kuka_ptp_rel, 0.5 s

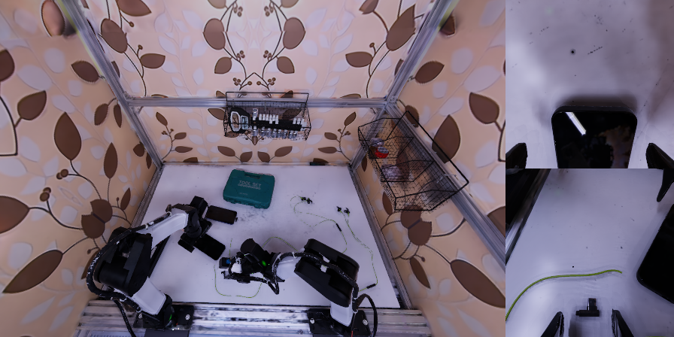R joints 59 110 41 29 -29 -23, 148 98 30, -7 82 -57, 100 9 1, 33. L joints -15 98 56 -48 -4 -77, 276 239 36, 3 6 -100, 88 -48 0, 92. Camera -58 -25 896, 65 3 -76, 3 -100 -2

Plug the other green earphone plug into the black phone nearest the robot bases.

R: PTP_REL {A1 0.04, A2 3.58, A3 1.24, A4 1.54, A5 -0.85, A6 -0.31}
R: GRIP(33.4)
L: PTP_REL {A1 2.01, A2 2.60, A3 1.69, A4 0.86, A5 0.36, A6 1.76}
